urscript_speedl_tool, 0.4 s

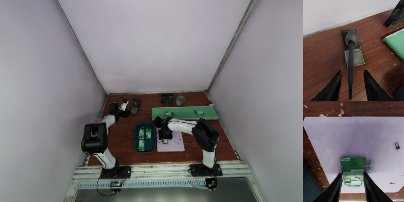R 78 879 334, 0 100 -1, 100 0 1, 44. L -242 798 558, 33 64 70, 90 0 -43, 47. Camera 898, -3 77 64, 100 3 0

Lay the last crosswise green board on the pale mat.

speedl(in_tool([0.000, 0.000, 0.000, 0.00, 0.00, 0.00]), a=5) # right
rq_move(132) # right
speedl(in_tool([0.000, 0.000, 0.000, 0.00, 0.00, 0.00]), a=5) # left
rq_move(114) # left
